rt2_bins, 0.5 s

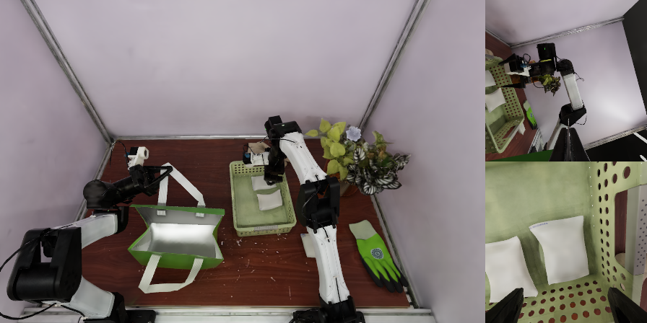R 482 -155 97, 10 13 -99, 99 -7 9, 83. L 347 164 288, 37 -91 18, -29 7 96, 3. Camera -107 -59 885, 63 1 -77, 1 -100 -1

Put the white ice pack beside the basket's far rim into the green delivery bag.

0 130 141 95 107 134 163 22 128 128 128 128 128 128 255
